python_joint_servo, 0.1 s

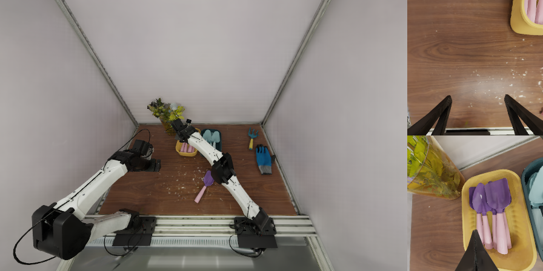R joints 43 150 153 -57 17 52, 495 93 135, 60 18 -78, -14 -93 -33, 0. L joints -13 73 56 -54 -4 -12, 271 258 132, 32 -1 -95, -1 -100 0, 90. Camera -49 -60 800, 64 2 -77, 1 -100 -2
right.servo_j([0.754, 2.620, 2.677, -0.994, 0.294, 0.908])
right.gripper.move(0.000)
left.servo_j([-0.221, 1.281, 0.979, -0.947, -0.062, -0.204])
left.gripper.move(0.090)

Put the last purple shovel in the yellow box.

right.servo_j([0.742, 2.683, 2.759, -1.019, 0.247, 0.871])
left.servo_j([-0.218, 1.264, 0.961, -0.942, -0.071, -0.201])
left.gripper.move(0.091)
